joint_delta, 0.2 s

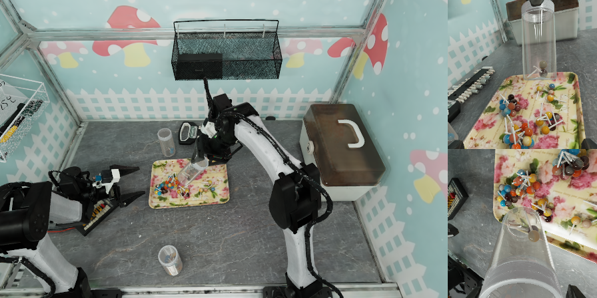R joints 28 117 116 -72 -30 20, 363 -24 202, 0 55 -83, 19 -82 -54, 56. L joints 8 103 29 60 78 27, 331 189 136, 35 -93 -6, -91 -33 -23, 83. Camera -123 -80 864, 63 -2 -78, -2 -100 1

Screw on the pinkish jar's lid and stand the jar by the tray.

R478496504437558441488 L502485498496527516501
